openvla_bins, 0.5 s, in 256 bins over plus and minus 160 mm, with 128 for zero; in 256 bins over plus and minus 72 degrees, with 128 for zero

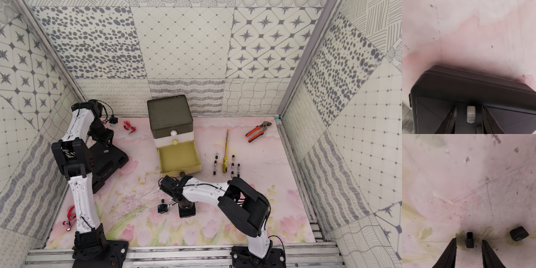R -60 335 863, -1 60 80, -17 -79 59, 31. L -480 49 1001, -1 63 78, 95 26 -19, 31. Camera 908, 1 -61 -79

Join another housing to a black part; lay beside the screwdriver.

128 128 128 128 128 128 87 128 128 128 128 128 128 89
